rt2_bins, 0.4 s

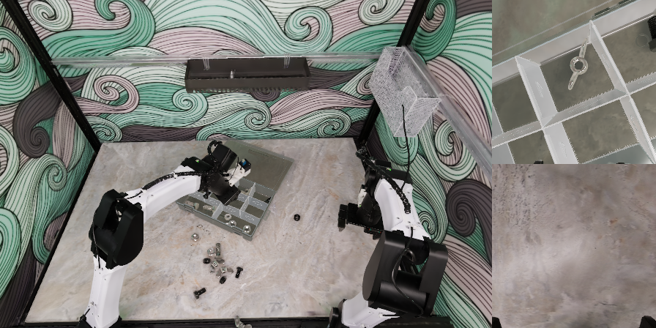R 247 -387 118, -1 1 -100, -30 -95 0, 93. L 415 -11 88, 34 -26 -90, -77 -63 -11, 49. Camera -131 -66 881, 65 0 -76, -2 -100 -2

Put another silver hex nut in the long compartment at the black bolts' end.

0 128 128 128 128 128 128 0 98 158 123 157 137 81 118
